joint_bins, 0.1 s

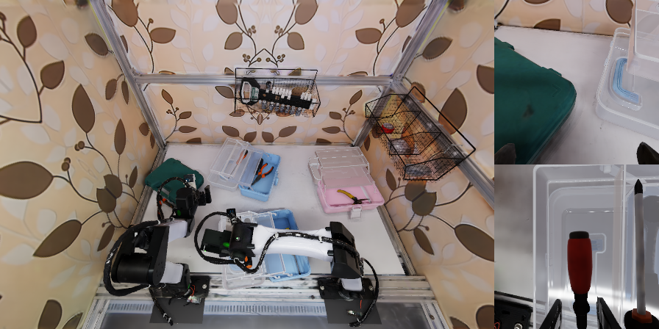R joints 82 116 102 -64 20 71, 121 118 130, 38 15 -91, 17 -98 -9, 24. L joints -3 81 21 36 -2 -7, 374 292 95, 91 -1 -41, 3 -100 9, 93. Camera -130 60 882, 64 1 -77, 1 -100 0

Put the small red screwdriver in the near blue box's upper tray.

129 127 132 123 128 129 66 128 128 128 128 128 128 255
